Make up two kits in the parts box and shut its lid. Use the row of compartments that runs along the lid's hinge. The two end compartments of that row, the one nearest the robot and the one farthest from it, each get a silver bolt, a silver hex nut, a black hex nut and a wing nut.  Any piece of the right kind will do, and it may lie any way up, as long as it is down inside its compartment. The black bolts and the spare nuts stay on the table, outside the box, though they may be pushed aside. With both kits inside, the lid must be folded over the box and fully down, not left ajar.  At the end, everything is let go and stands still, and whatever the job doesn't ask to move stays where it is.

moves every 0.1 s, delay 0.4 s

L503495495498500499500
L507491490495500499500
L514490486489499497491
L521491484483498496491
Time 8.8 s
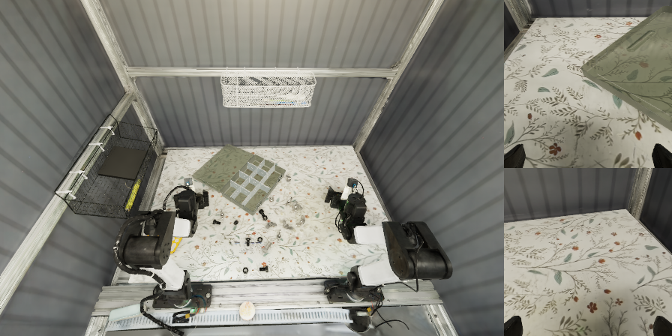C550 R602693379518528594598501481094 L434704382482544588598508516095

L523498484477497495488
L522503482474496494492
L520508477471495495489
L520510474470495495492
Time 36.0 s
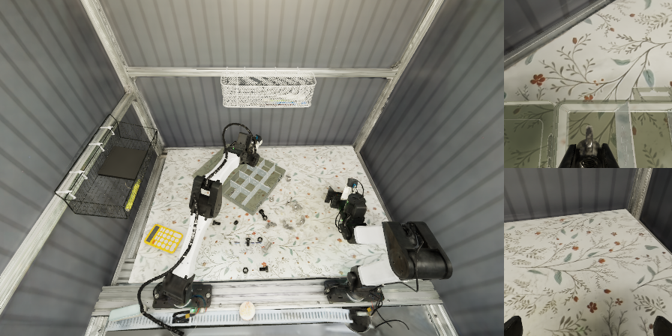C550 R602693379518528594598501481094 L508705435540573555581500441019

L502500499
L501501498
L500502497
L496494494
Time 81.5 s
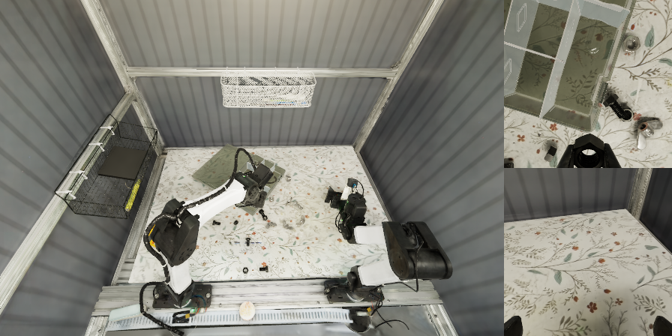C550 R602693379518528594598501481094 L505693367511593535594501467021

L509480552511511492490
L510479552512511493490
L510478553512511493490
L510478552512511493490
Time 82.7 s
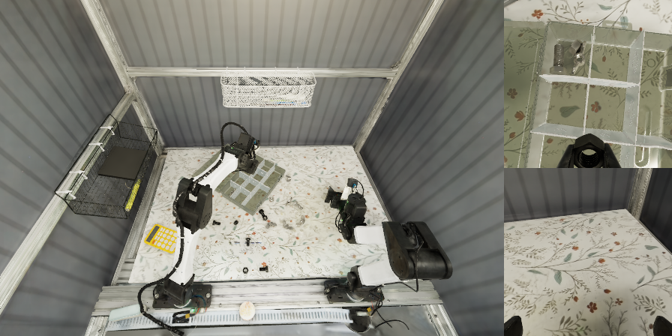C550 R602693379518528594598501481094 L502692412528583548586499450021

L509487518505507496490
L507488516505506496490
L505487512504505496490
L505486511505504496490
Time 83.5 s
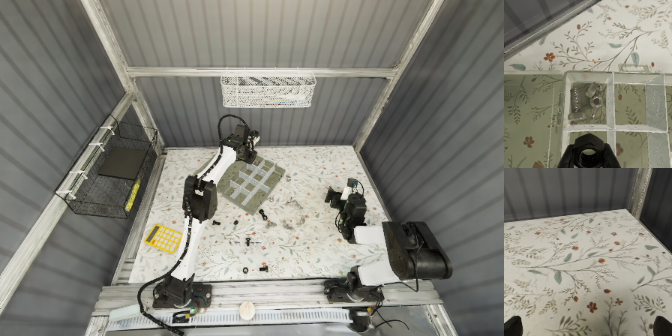C550 R602693379518528594598501481094 L502692426534580550583500444021

L508485508505503496490
L508482508506503496490
L508480508506503496490
L507480507506503496490
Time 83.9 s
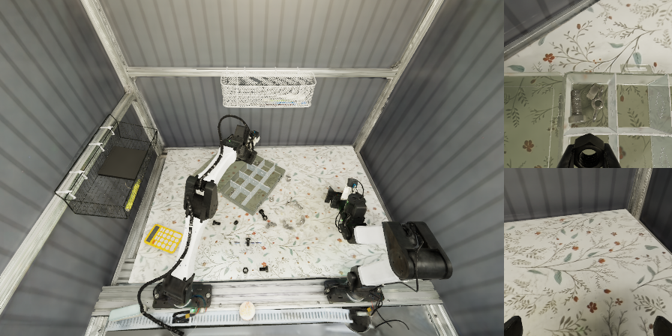C550 R602693379518528594598501481094 L503695426534580549582500443021

L507480507506503496490
L506484506505503496490
L504487505504502497490
L503490504503501498490
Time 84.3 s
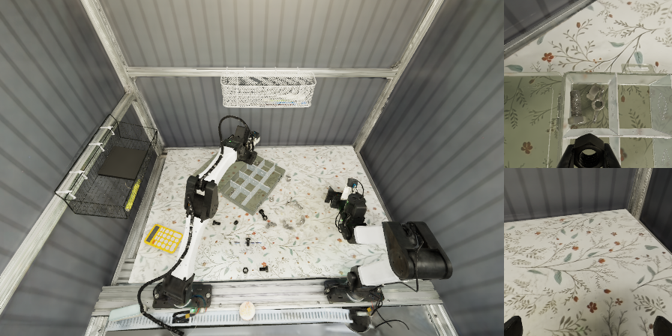C550 R602693379518528594598501481094 L503694427535580550582500443021

L501493503
L500496502
hold
hold
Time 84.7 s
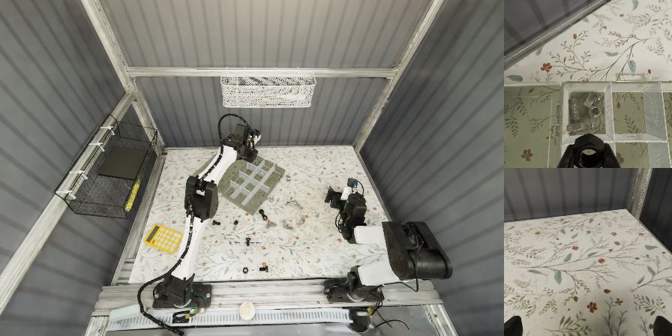C550 R602693379518528594598501481094 L505691428538577551581499441021

hold
R495501499495497499500 L500512504
R489503499491495498500 L501525509
R483503499485492496492 L504539513
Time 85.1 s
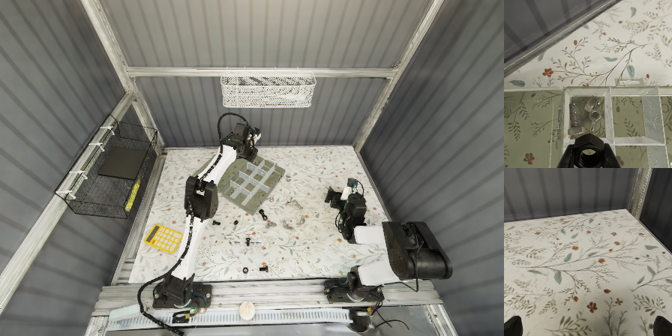C550 R602693379518528594598501481094 L505690428539576552581499441021

R477504500481489495492 L507552513
R480508498482490495500 L506544509
R479515494479489495495 L507536509
R477519491475488494495 L509526510
R473516492474487494493 L508514510
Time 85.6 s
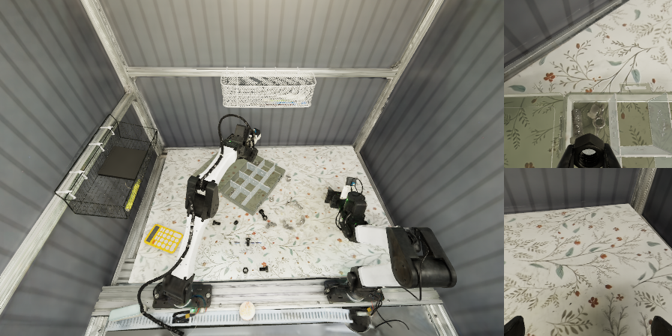C550 R599691379515536592599497485087 L505698431539576552581500441021

R471511492474486493495 L506510505
R472513488473486493492 L505506500
R473518486470486492495 L504503500
R474522484469486492493 L504503499
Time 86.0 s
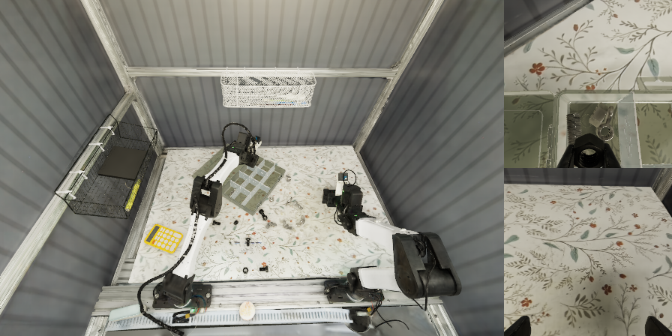C550 R593694379508552585600491496080 L507708434538577552581499441021

R475524482468485492495 L504503498
R475522480468485492492 L503504499499500500514
R476520480469485493495 L501504499499500500509
R475518479469485493493 L499495496499500500508
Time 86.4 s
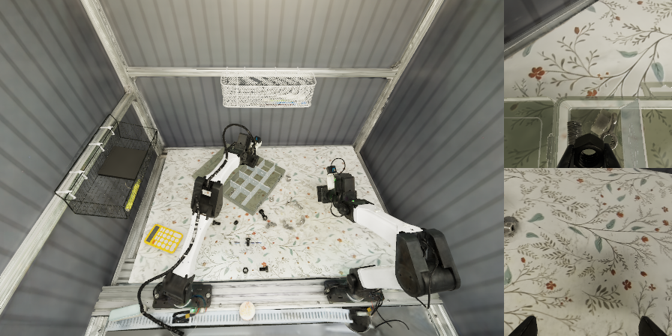C550 R584693380501568573598485512071 L507709435539576552581500441021

R476518478469486493495 L497487493
R476517477469486492492 L494475489
R477516475468485492494 L491462485
R478515474468485492492 L487452479499499500500
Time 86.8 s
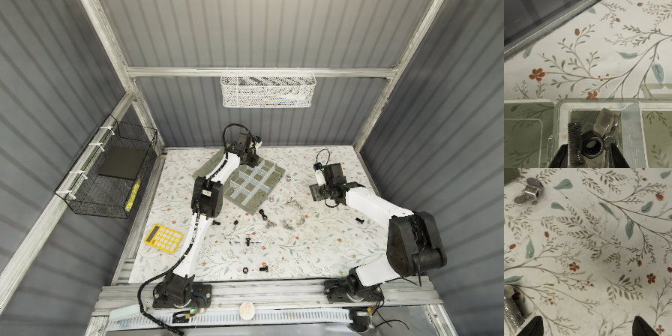C550 R576697380498584554594484529062 L507709435539576553581500441030

R480514473467485492495 L484442476
R483513471469487492493 L477448469500496500500
R485513470471488493495 L470461465500493500500
R489512468473489493500 L465475465500491500500
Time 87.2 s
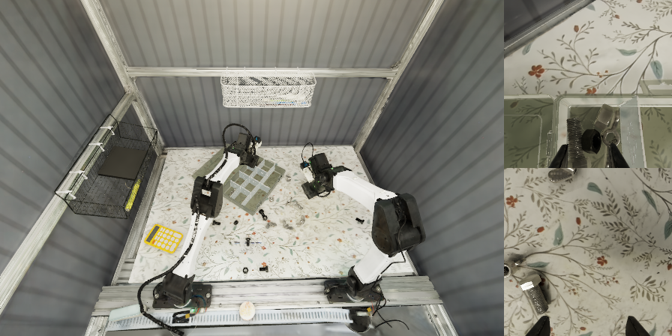C550 R568699380498594533589487544052 L506706433538577551581499441030

R492516470476491494500 L462482470501489500507
R495521472479492494500 L462484473503488499507
R496525473480493495500 L463484473504488499505
R499522476484495496500 L463483472504487499500
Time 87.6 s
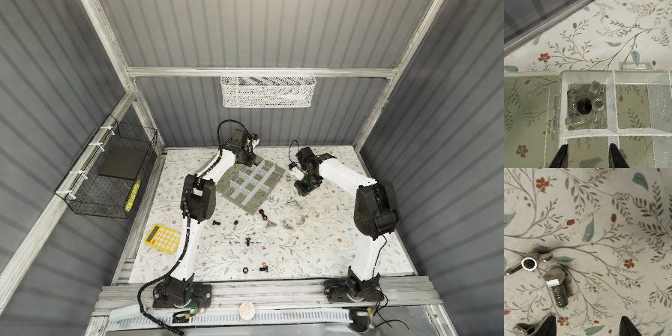C550 R561702380500599514582492556045 L500696422536579550582498443030

R500518479488496497500 L463482473505487499500
R501514481490497498500 L463484473505487500500
R501511481491497498500 L462487471504487500508
R502511481491497498500 L461489470504487500508
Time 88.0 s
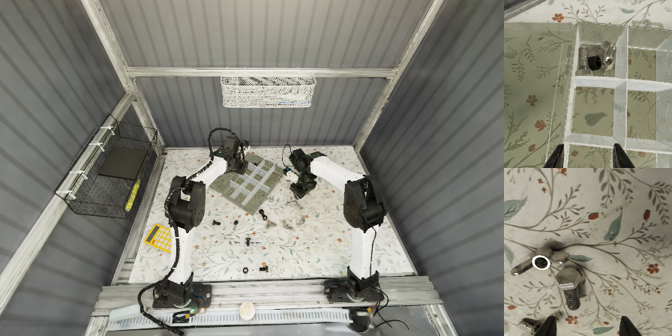C550 R558708378504600502579496561045 L490697411531580552587498451036

R502511480490498498500 L462491470503487500505
R502510479490498498500 L461492469503487500505
R502510479490498498500 L462492469502487500500
R502510480490498498500 L462494467502487501500
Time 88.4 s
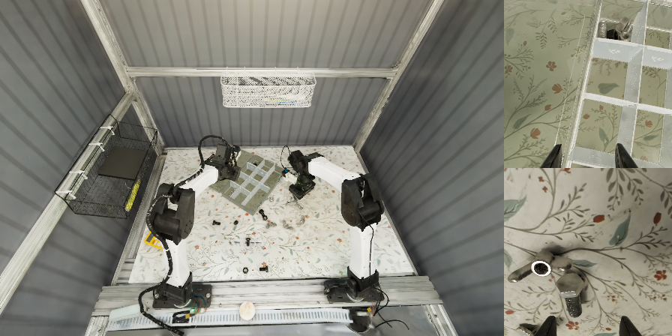C550 R558709378503600502579496562045 L481696401525579556592498460043

R503509481491498498500 L462496466502487501500
R503506485493499498500 L462498465501487501500
R502501489495499499500 L462499465501488501500
R501499495 L462500465501488501508
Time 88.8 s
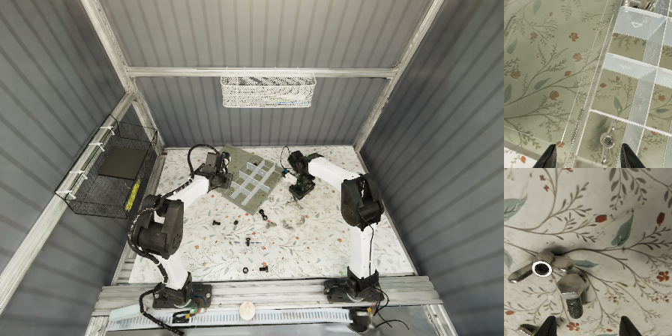C550 R558710377503600500578497562045 L471695392519579559596499471047

R500499498 L462501464500488501508
L463502464500488501505
R500499502 L465503466499488501500
R500499502 L470505468499490501500
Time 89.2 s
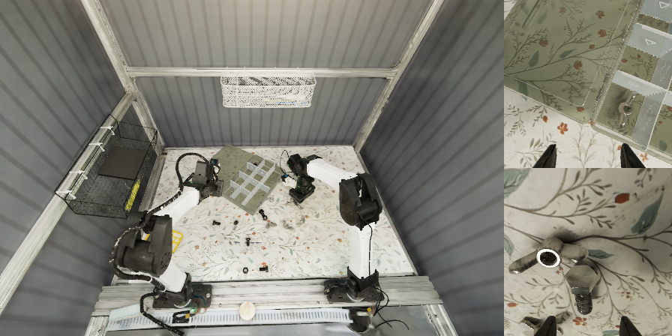C550 R559712373505600494577500563045 L461695381513578561598499481051

R500499502 L474507471498491501500
R500499502 L478508474497493501500
R500499502 L482508477497494502500
R500499502 L484509478496494502505
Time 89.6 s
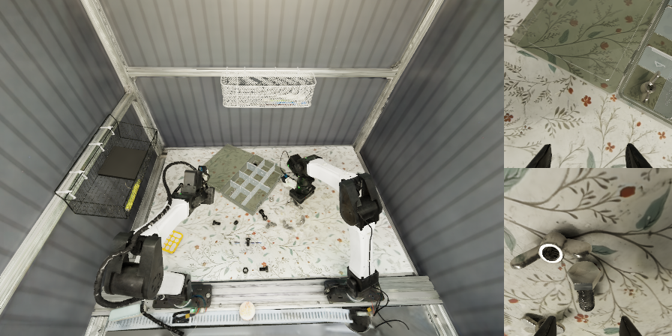C550 R559712372505600493577500563045 L451694373507577564600499491055

R499499502 L486510478496495501505
R500499502 L486510479495495501500
R500499502 L487510479495495501500
R499499502 L488510479495496501500
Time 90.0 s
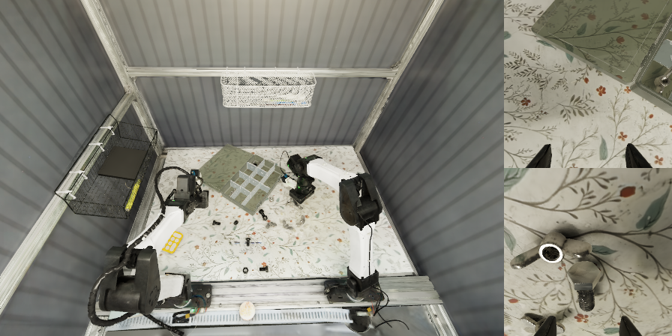C550 R559712372505600493577500563045 L447694369504576565600499495057

R500499502 L488511479495496501500
R500499502 L490511481495496501500
L493511483496497501500
L494511484496498501500
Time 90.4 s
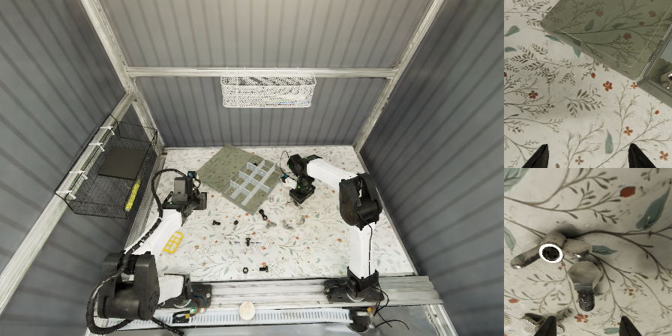C550 R559712372505600493577500563045 L445694367502576565600499498059

L494510485496498501500
L495508487496498501500
L495508487496498501500
L495508489497498501500
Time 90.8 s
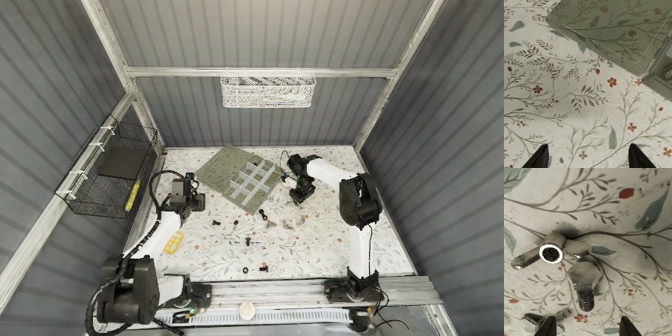C550 R559712372505600493577500563045 L443694366501577564600499499059

L496506492497498501500
L498504496
hold
hold
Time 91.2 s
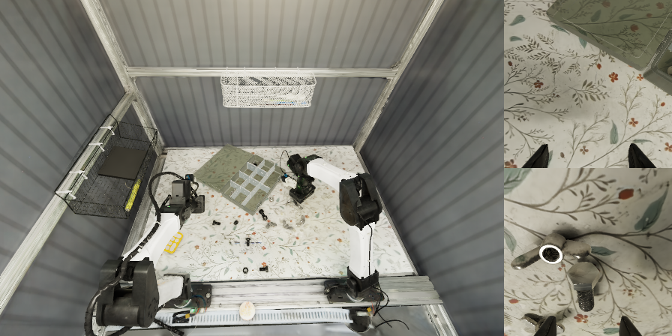C550 R559712373505600493577500563045 L443695363500578563600500500059

hold
hold
R500511500
R500522500
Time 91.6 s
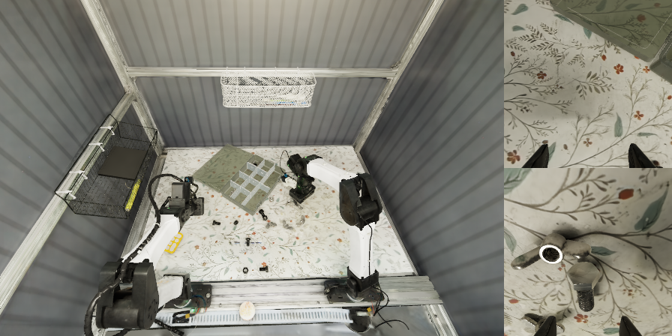C550 R559712373505600493577500563045 L442696362499579561600500501059

R500529499
R502533496500500499500
R501523497
R501513499
R501506500
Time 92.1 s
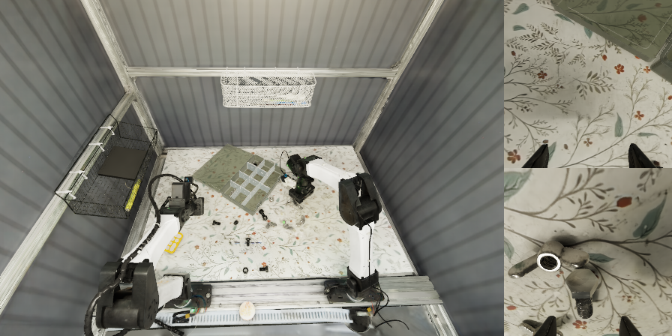C550 R558715373505600494577500563045 L442696362499579561600500502059

R502504498
R502504496
R502503496
R502501498
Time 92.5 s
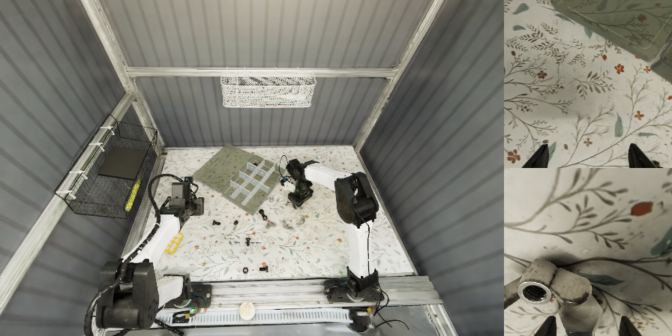C550 R558720373504600495577500563045 L442696362499579561600500502059

hold
R500499499500501499460
R500499499500501500460
R500499499500500500476
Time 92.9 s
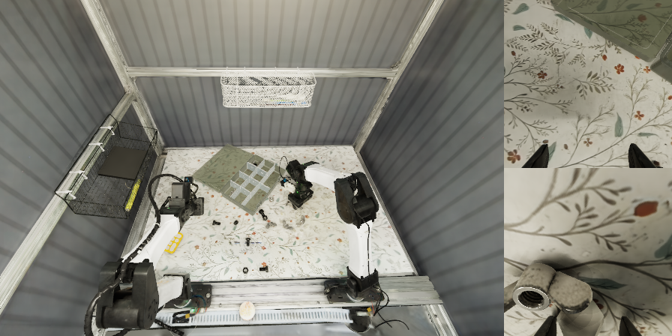C550 R559721373505600494577500563045 L442696362499579561600500502059

R499499499500500500486
R499499499500500500486
R499499499500500500486
R499489500
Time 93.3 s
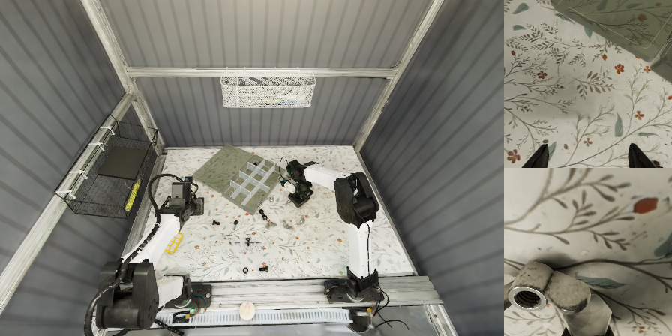C550 R559721373505600495577499563015 L442697362499579561600500502059

R499478500
R498456500
R496435502
R483423506505503503490
R473420505508505505490
R463439500509507507490
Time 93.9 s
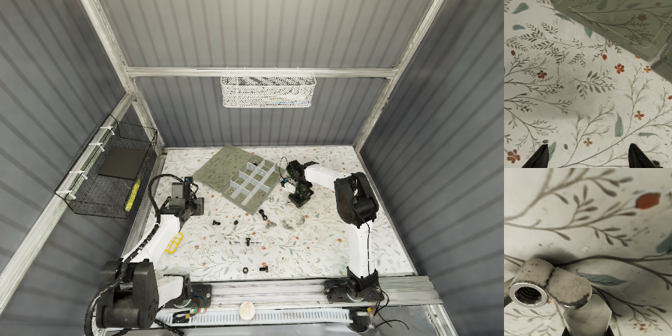C550 R559720372506599492577500563015 L442697362499579561600500502059

R459459498509509508490
R457473498509511509490
R470479502507509507490
R466477510511510509490
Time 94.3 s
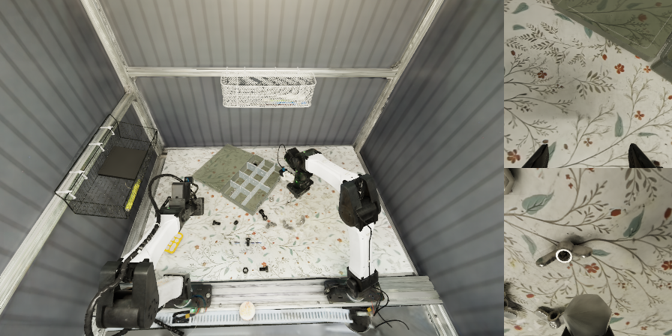C550 R552700376503600501579497562015 L442697362499579561600500502059

R460475515514510511490
R452475517516511512490
R461477515514508510490
R460476517515509511490
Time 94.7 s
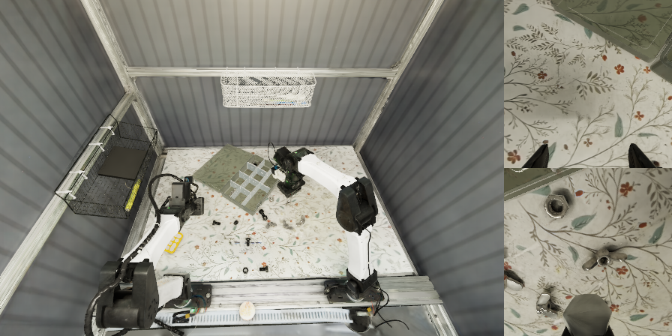C550 R542697373500600504583498556015 L442696362499579561600500502059

R460478519515511511490
R453476521517512512490
R460478519515509510490
R459481520515509510490
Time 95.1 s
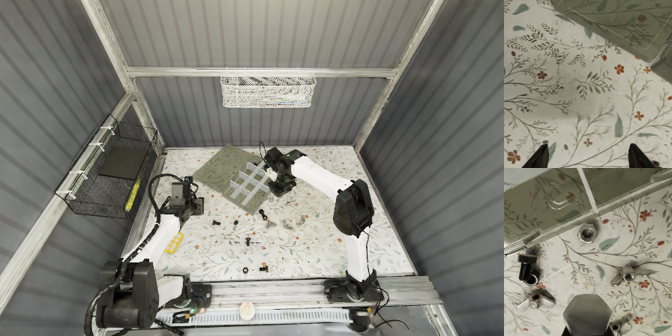C550 R530695372494599512586499550015 L442696362499579561600500502059

R459484521515510510490
R453484523517512511490
R460485520514509510490
R458482521515509510490
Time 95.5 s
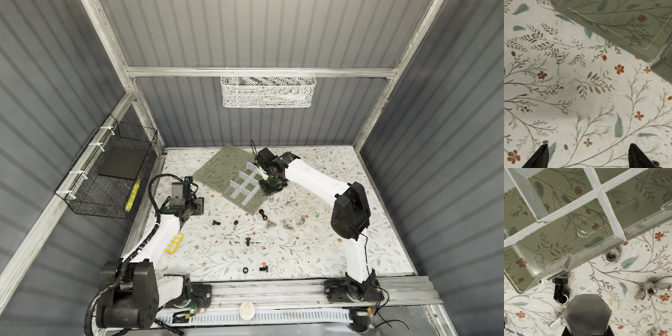C550 R519691373488597523590501544015 L442696362499579561600500502059

R457480524516511511490
R451478526518512512490
R460481520515509510490
R459480519515509511490
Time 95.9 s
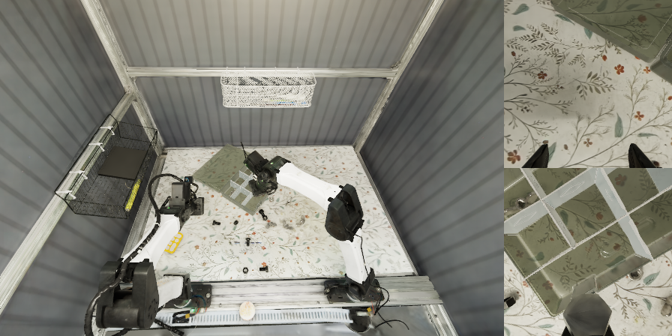C550 R509691374486594531593502537015 L442696362499579561600500502059

R461479521515511511490
R458477524517511512490
R462478521515510511490
R468482518514508510490
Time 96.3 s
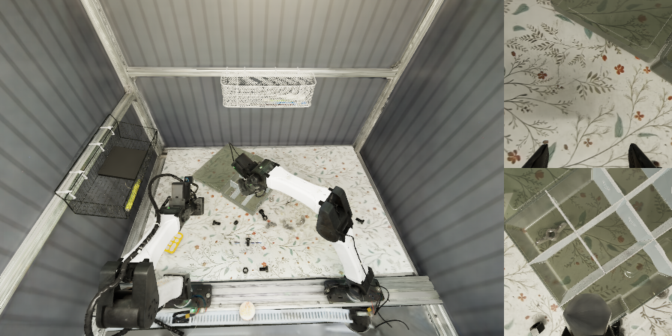C550 R498689376483590541595503531015 L442696362499579561600500502059

R473483519513508509490
R476484520512508509490
R476483519512507509490
R479483517511506508490
